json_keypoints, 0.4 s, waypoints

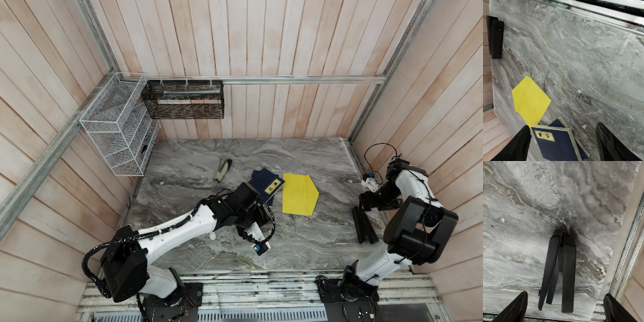R 263 -453 93, 3 2 -100, 5 -100 -2, 76. L 181 -12 144, 6 -61 -79, -31 74 -59, 66. Camera -126 63 876, 64 -1 -77, -2 -100 -1
{"right": {"points": [260.0, -455.7, 213.1, 260.8, -405.4, 94.1, 265.6, -501.0, 92.3]}, "left": {"points": [173.6, 60.6, 239.2, 167.3, 19.9, 118.6, 194.2, -43.9, 169.3]}}

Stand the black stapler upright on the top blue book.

{"right": {"points": [252.5, -464.3, 204.3, 248.6, -416.1, 84.6, 253.1, -511.5, 84.1]}, "left": {"points": [162.0, 59.3, 249.4, 153.7, 12.2, 131.3, 178.2, -49.7, 185.4]}}
